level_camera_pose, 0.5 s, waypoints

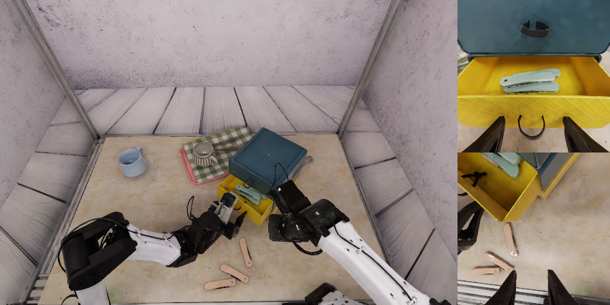R 139 720 326, -15 94 32, 99 16 0, 34. L 15 773 428, 58 30 76, 79 2 -61, 61. Camera 890, -1 75 66, 100 1 0
R535680332485594532599516500034 L504693357558530576579502439061

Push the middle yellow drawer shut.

R536685329485595528596521482035 L513693370558531575579501439062
